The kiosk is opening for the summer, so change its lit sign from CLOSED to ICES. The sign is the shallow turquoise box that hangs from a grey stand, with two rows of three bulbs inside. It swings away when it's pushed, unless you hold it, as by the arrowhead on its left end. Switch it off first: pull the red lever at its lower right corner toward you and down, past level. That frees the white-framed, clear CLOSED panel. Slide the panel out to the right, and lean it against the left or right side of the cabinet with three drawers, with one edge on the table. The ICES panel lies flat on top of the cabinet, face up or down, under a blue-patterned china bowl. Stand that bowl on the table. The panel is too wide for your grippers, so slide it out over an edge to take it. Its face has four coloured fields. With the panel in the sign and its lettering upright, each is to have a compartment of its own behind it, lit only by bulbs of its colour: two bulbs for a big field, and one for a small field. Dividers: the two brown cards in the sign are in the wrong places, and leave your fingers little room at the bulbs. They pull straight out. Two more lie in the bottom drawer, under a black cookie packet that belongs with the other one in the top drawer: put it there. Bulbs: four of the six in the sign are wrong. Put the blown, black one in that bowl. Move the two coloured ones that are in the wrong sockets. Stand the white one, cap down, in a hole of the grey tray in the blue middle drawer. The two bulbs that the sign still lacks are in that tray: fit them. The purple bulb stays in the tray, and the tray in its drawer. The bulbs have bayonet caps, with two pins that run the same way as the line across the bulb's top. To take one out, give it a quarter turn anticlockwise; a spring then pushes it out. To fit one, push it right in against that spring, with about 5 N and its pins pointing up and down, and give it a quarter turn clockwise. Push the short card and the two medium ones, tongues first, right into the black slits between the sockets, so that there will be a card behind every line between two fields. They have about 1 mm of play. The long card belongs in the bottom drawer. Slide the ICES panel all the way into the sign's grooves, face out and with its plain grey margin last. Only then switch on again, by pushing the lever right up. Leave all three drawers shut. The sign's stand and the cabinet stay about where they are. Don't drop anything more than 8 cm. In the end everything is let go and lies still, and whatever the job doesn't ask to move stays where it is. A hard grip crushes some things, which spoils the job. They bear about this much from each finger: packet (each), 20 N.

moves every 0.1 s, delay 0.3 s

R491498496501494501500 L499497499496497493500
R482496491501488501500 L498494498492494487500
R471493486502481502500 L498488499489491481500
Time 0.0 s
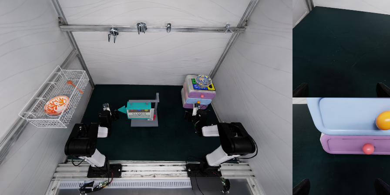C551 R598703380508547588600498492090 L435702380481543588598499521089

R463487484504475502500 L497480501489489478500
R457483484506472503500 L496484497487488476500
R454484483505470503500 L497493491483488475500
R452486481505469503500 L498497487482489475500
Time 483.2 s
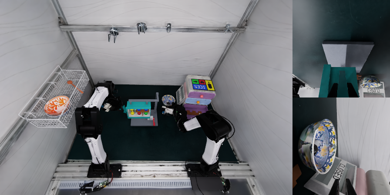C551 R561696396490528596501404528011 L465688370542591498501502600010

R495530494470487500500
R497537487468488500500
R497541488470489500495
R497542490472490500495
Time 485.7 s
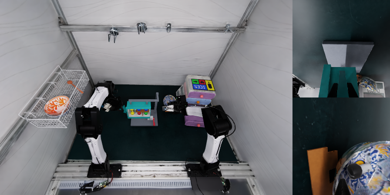C551 R559713398470573561492434575000 L465688370542591498501502600010

R501507495497500499500
R501507495497500499500
R501507495497500499500
R502506495
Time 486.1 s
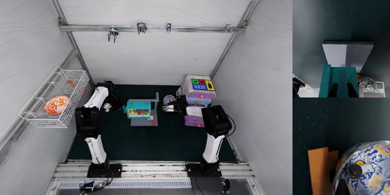C551 R559713398469573561491434575000 L465688370542591498501502600010

R502505496
R501503498
hold
hold
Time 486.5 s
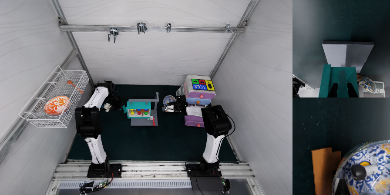C551 R559714397469574559491436576000 L465688370542591498501502600010

hold
hold
R500496501
R500494501
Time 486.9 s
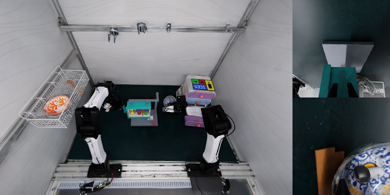C551 R559715396470575559490436577000 L465688370542591498501502600010

R500491501
R500488502
R499485503
R499483504
R499481505
R498478507
R498477509504501501500
R498475511504501501500
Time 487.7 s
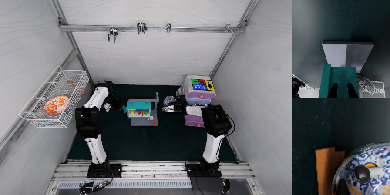C551 R559715396470577557490438578000 L465688370542591498501502600010

R498473512505501501500
R497472514506501502500
R497472515506501502500
R497473516506501502500
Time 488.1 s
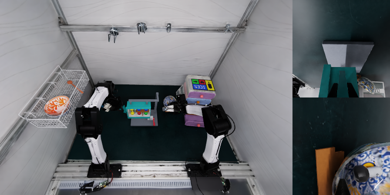C551 R559714396471578555490440580000 L465688370542591498501502600010

R496471518507501502500
R496470520508501502500
R496468519509501502500
R497467517509501502500
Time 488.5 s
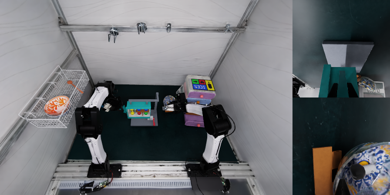C551 R559713396471580553489442581000 L465688370542591498501502600010

R497467512509501502500
R497465509509501502500
R497463505510501503500
R497462502510501503500
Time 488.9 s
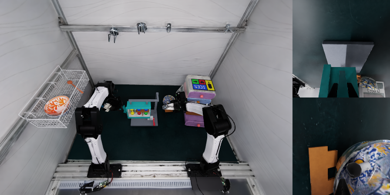C551 R559712396471580552489443582000 L465688370542591498501502600010

R497462501511501503500
R496465504511501503500
R495467506511501503500
R494467506511500503500
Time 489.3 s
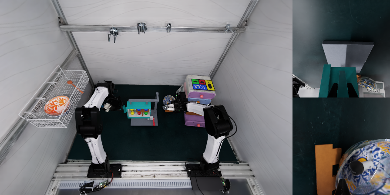C551 R559711394472581551489444582000 L465688370542591498501502600010

R493465506512500503500
R493463505512500504500
R492462507513500504500
R493463510513500504500
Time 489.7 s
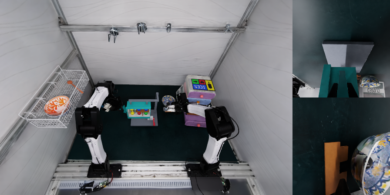C551 R560711391473582550489445583000 L465688370542591498501502600010

R492464513513500504500
R492465515513500504500
R492465515513500504500
R492465515513500504500
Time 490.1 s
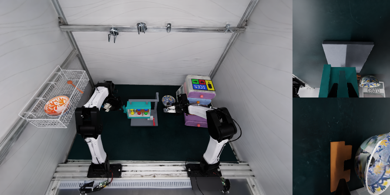C551 R561710389473582550489446583000 L465688370542591498501502600010

R492465515513500504500
R492468515512500504500
R494477513509501503500
R497488509505501501500
R499496506
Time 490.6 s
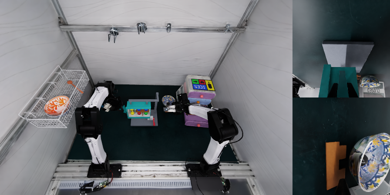C551 R560706390471579554490442581000 L465688370542591498501502600010

R500498504
R500498503
R499498503
R499498503
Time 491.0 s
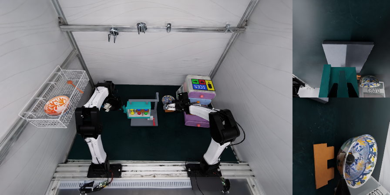C551 R559702392470576558491437577000 L465688370542591498501502600010

hold
R500502500
R500504498
R500504498
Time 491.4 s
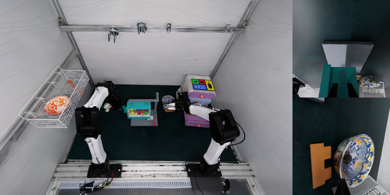C551 R558701393471575560491436576000 L465688370542591498501502600010

R500504498
R501504498
R502508493
R503512487499501500500
R504516482
R504516479499502500500
R503510487
R501504494504502501500
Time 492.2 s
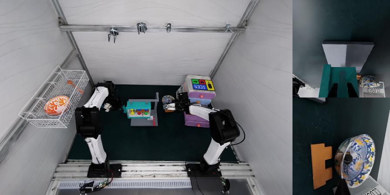C551 R559703391471576559491437577000 L465688370542591498501502600010

R501505501505502502500
R501509504504501501500
R501513506503501501500
R501518505
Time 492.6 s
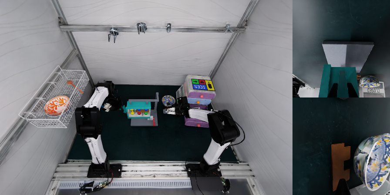C551 R559710387472577557492439579000 L465688370542591498501502600010

R502519502
R503517502
R503513504
R503513504
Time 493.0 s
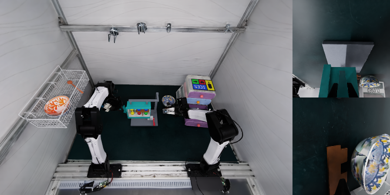C551 R559711389472575560493436577000 L465688370542591498501502600010

R503511506
R503508509
R503505512
R502504510
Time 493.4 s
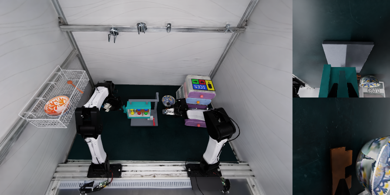C551 R559715389472576559493437577000 L465688370542591498501502600010

R502503506
R503503503
R504503503
R504503503
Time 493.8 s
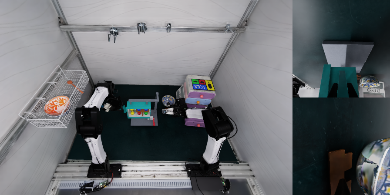C551 R558716391472576559493437577000 L465688370542591498501502600010

R503503503
R503503502
R502502502
hold
hold
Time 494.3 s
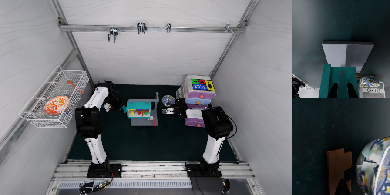C551 R559716392472575560493437577000 L465688370542591498501502600010

hold
hold
hold
hold
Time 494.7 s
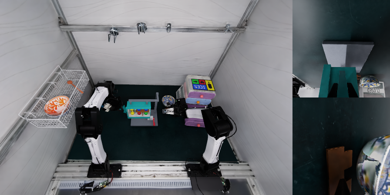C551 R559717392472575560493436577000 L465688370542591498501502600010

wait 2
R500501503
R500502507
R500504510
R501505511
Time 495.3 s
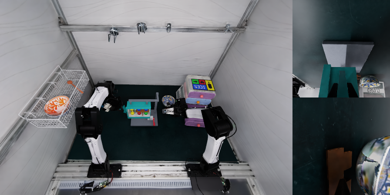C551 R559716392472575560493436577000 L465688370542591498501502600010

R501506509
R501506507
R500506505
R500507503
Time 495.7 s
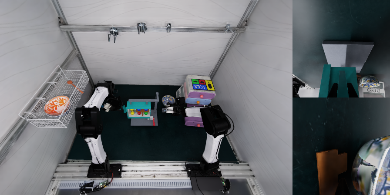C551 R559718396472575560493436577000 L465688370542591498501502600010

R500505502
R500503501
R501502499
R501502498
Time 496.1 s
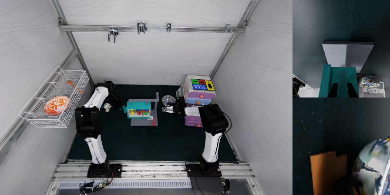C551 R559719398472575560493436577000 L465688370542591498501502600010

R501503494
R502502490
R502503486
R502503482
R503503478
R503503475497500499500
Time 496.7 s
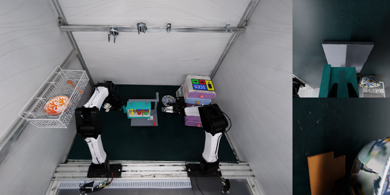C551 R559719398471574561493435576000 L465688370542591498501502600010

R504503475496500499500
R504503476496500499500
R503503478496500499500
R502504478496500499500
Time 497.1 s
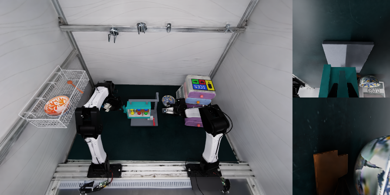C551 R559719396471572562494433574000 L465688370542591498501502600010

R502504477495500499500
R502504477495500499500
R501504479495500499500
R501505481495500499500
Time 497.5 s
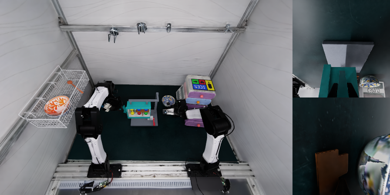C551 R560719394471572563494433574000 L465688370542591498501502600010

R500505483495500499500
R500505483495500499500
R500505483495500499500
R500505483495500499500
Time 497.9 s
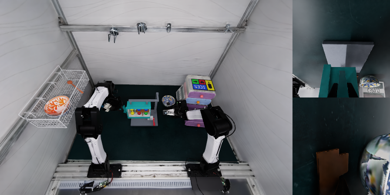C551 R560719392471572563494433574000 L465688370542591498501502600010

R500505485495500499500
R500505489496501499500
R500505492496501499500
R501505494497501499500
R501505496
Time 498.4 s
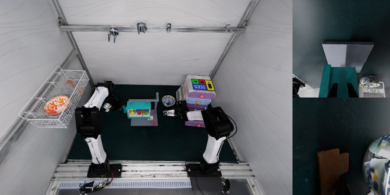C551 R560718390471573562493434575000 L465688370542591498501502600010

R502505496
R502505497
R501505497
R501505497
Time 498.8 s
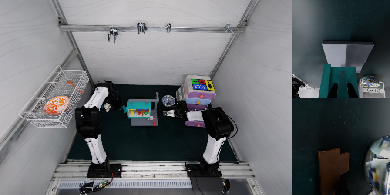C551 R560718389471574561494435575000 L465688370542591498501502600010

R501504498
R501504498
R501503498
R501503498
R501503498
R501503498
R501503498
R501503498
R501503498
R501503498
R501503498
R501497499
R501490499
R501484500498500499514
R500478501499500499505
R499475504496500500505
R499475504493500500500
R497471508492500501511
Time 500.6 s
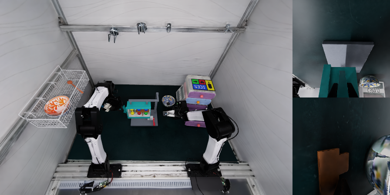C551 R560718387472576559493437578005 L465688370542591498501502600010

R496470509491500502509
R495469512490500503513
R494469514490500504508
R493474515489500505511
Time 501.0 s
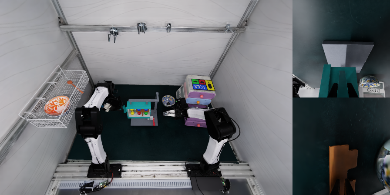C551 R561717383475586546492451587010 L465688370542591498501502600010

R495479513488501505507
R496483513487501505509
R496485514488501505506
R495488515489501505506
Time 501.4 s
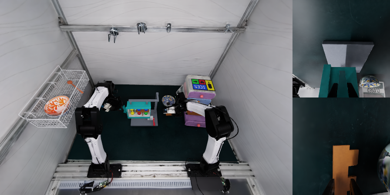C551 R560713381476593529491469595025 L465688370542591498501502600010

R495491515489501505500
R496493516490501505505
R496493517490501505500
R496491517495501505500
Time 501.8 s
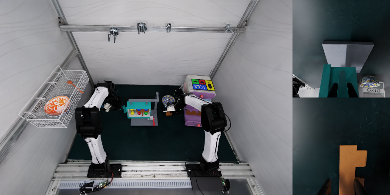C551 R560714380477597509492489599034 L465688370542591498501502600010

R495489517501500505500
R495487517505500505500
R495486522508500506500
R494486526510500506500
